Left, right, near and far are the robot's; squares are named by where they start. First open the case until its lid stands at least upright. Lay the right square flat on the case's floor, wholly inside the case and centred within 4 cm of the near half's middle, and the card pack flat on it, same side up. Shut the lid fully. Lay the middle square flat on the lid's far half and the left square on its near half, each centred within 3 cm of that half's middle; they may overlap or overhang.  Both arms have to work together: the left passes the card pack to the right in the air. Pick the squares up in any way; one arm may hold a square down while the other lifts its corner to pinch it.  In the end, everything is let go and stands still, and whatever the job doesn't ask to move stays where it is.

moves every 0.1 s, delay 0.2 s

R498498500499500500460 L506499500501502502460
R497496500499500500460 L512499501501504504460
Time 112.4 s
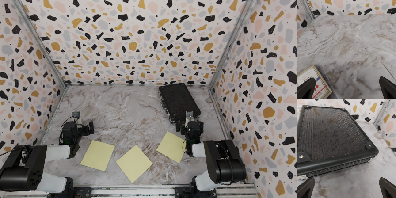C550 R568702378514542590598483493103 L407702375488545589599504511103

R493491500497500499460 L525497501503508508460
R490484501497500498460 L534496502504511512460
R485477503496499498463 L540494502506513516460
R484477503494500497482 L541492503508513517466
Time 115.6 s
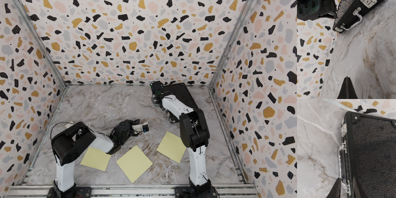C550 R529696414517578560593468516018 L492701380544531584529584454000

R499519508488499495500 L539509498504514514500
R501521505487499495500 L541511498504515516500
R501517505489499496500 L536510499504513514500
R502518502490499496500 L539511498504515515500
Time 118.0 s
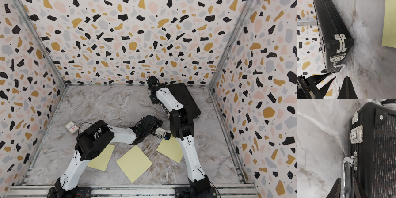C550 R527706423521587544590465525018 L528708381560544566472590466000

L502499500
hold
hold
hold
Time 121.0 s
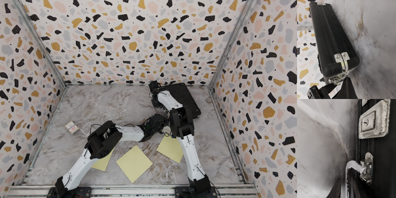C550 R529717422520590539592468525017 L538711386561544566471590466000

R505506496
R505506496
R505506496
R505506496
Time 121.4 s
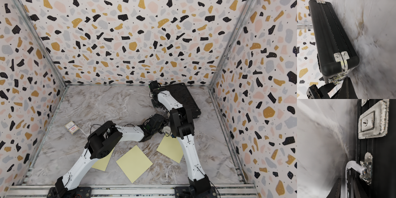C550 R529717422520590539592469524017 L538711386560544566472590466000

R505506496
R505506496 L499502499
R505506496 L499502499
R502507496497500504500 L499502499
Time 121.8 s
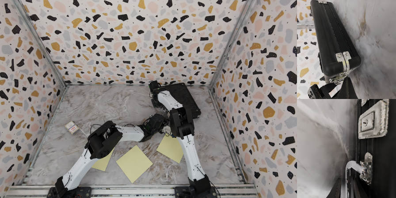C550 R529717422520590539592469524017 L538711386561543566473590466000

R499508495496500508500
R495507495496501508500 L500501499
R491507495496500505500 L500501500
R489505495496500503500
R487504495496499502500 L501500500
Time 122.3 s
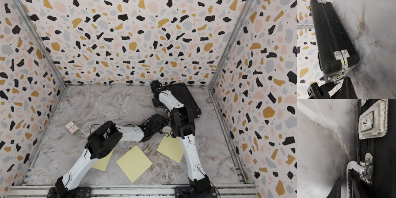C550 R529718422516591539594474523017 L538711386561544566473590466000

R487504495497499501483 L501500501
R487504495497498501483
R491502497497498501491 L502499501
R493500498498499501491 L502498501
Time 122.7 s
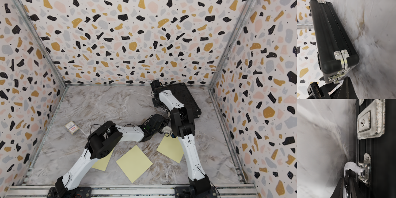C550 R530718422516591537594475522010 L538711386561544566472590466000

R495499499498499501491 L502497501
R495498499 L502496502
R494498499 L502496502
R494498499 L501497501
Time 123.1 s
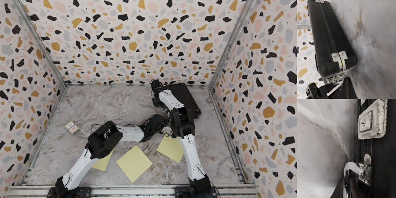C550 R529718422515592537594475523010 L538712386560544566472590466000

R494498498
R494498499
R494498499
R494498499
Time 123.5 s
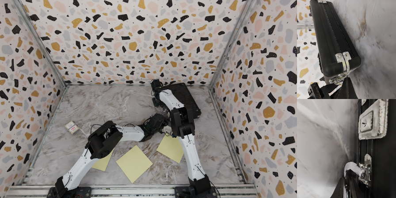C550 R529718422514592536594476524010 L539711386561544566472590466000

R494498499
R495498499
R497499499
R497499499
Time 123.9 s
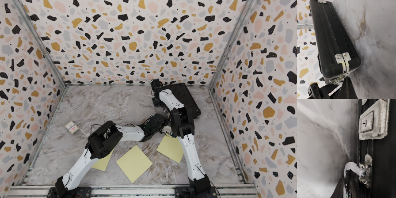C550 R529718423514592535594476524010 L539711386561544566472590466000

R497499500
R497499500
R497499500
R497499500
R498499500
R498499500
R498499500
R498499499
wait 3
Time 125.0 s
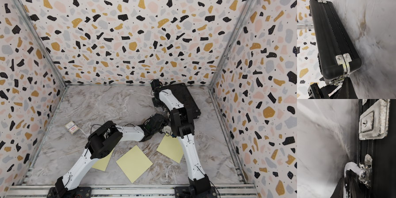C550 R529718422514592535594477524010 L539711386561544566472590466000

hold
R496499499500503500492 L506499499
R493500499500506500492 L512498498
R491500499500509500492 L514496498
R490500498500510500492 L515494497
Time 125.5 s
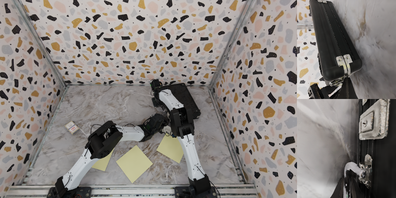C550 R529718422515593535594477523010 L539711387560544567472590466000

R489488500502509504492 L516493495500502498500
R487476501503507508492 L517492493500503497500
R487463502504506514492 L517492493500504496500
R487451505506506519492 L517492493501504495500
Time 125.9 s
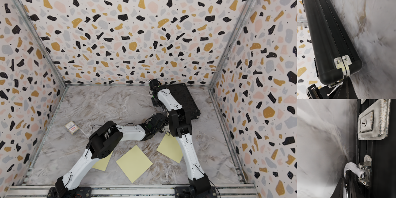C550 R529718423519592534594473520010 L538712388556547568470588464000

R489443505507506523492 L517492492501504495500
R491433506509506525492 L517492492501505494500
R495422507511506526492 L516492492501504494500
R494427506511506522492 L514491493501504495500
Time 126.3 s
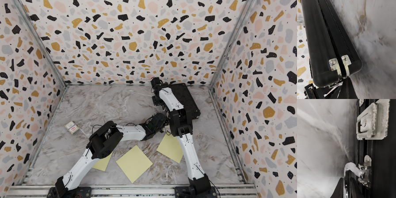C550 R529716423511594531596482520010 L538712388555547569469588464000

R495424509513506522492 L512491495500504495500
R494424512515506523492 L508491497500503496500
R490429513515505521492 L506493498500502497500
R491422515517505522492 L503495499
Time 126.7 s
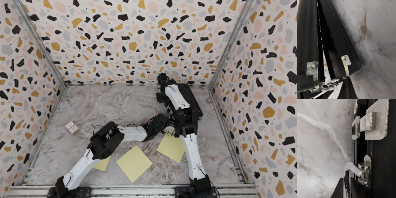C550 R532709422500596529598494518010 L541712387558546568470589465000

R488428516517505519492 L501496500
R486432515517504517492
R484437514516504515492
R484444514515500512492 L497502499
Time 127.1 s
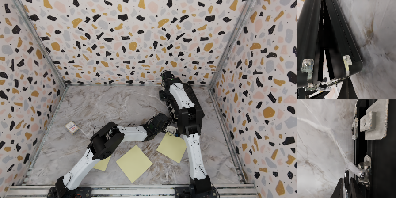C550 R535704422493595530599502516010 L542710387560544567473590466000

R485448515514497511492 L495503500
R486459512511491507492 L487502498
R486468510509485503492 L480501497
R487469512510486503492 L478501498
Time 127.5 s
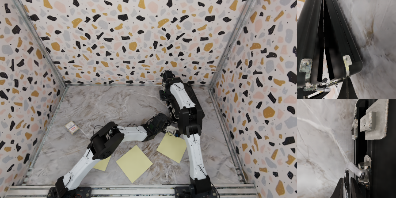C550 R535704421492595530599503517010 L543710386561544566473590466000

R489477514510489501492 L476488502501497502500
R493484514509492499492 L476474508502495501500
R496488514509494498492 L474468510503494502500
R498488514509494497492 L474471513503493502500
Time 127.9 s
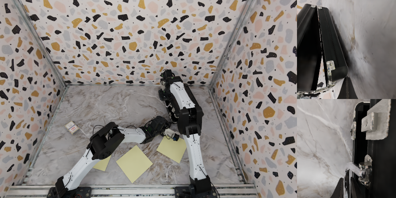C550 R532702420489595528597504524010 L542714382564545562471589465000

R500487514509495498492 L473480514502492504500
R501487514508495498492 L473490513501492506500
R502487514508496498492 L473494513500492507500
R502487514508496499492 L473493512500492507500
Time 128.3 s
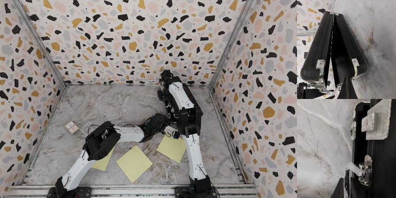C550 R531702420489595528597503526010 L543704381567540562475591467000

R502486514509496499492 L473491513500492507500
R502486514508496499492 L474490513500492507500
R502486514508497500492 L474493513500492507500
R502486513507498500492 L474495513500492507500
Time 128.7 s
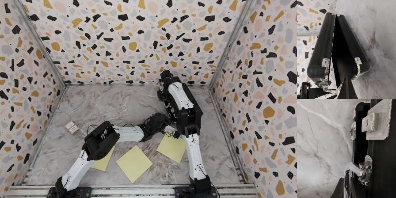C550 R531702420490596528596502528010 L542703381567541562475591467000

R502487512507500501492 L474496514500491507500
R501488510506501501492 L475495514501491506500
R500491507504501501492 L475495514501491506500
R500492505503501501492 L474494515501491506500
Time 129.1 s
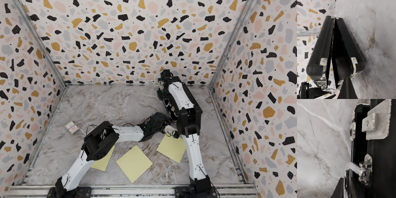C550 R530701422490595530595500531010 L542703381567542561474591467000

R500492505503501501492 L477496513501492506500
R499492505503501501492 L480500512501493505500
R500493504503501501492 L485507509500495505500
R500493503 L492511504499498504500
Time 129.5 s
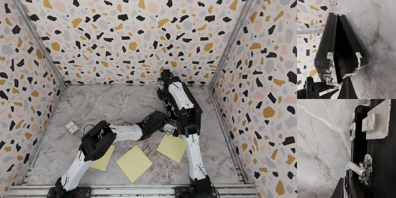C550 R530701422490594531595500531010 L539699382565542564474591467000

R500495502 L498509500
R500495501 L501505498
R500496501 L502503499
R500496500 L502503499
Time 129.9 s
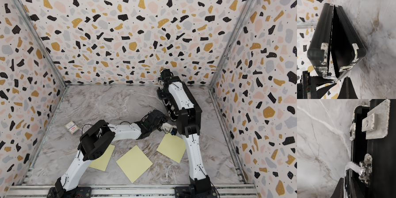C550 R530700423489594532595500531009 L536700384560545566472589465000

R500496500 L502502499
R500496500 L502502499
R500497499 L502502500
R500497499 L502501500
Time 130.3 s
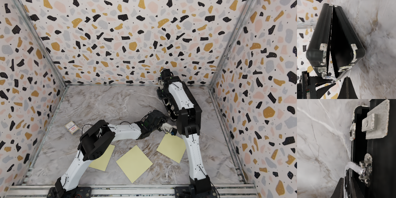C550 R530700423489594533595500531009 L536701384560545566471589465000

R500497499 L502501500
R500497498 L502501500
R501498498 L502501500
R501499497 L502501500
R501500497 L502501500
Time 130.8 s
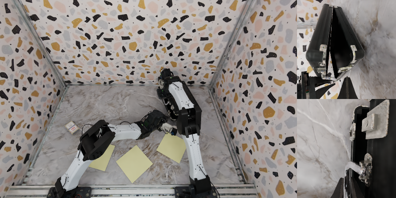C550 R530700424488593534595501531009 L536701384560545566471589465000

R501501497 L501502500
R501501497 L501502500
R502501497 L501502500
R502501497 L501503500
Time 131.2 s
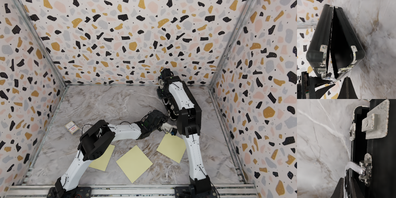C550 R530699424488593534595501531009 L536700384561544566472590466000

R501501497 L501503499
R501501498 L501502499
R502501498
R502501498
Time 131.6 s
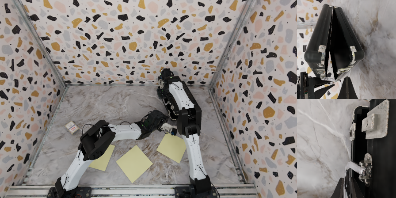C550 R530699424488593534595501531009 L536701384560545566472589465000

R502501498
R501501498 L509498505501500499500
R501501498 L518497509
R501501498 L525501514502500498500
R502501499 L526507514502499499500
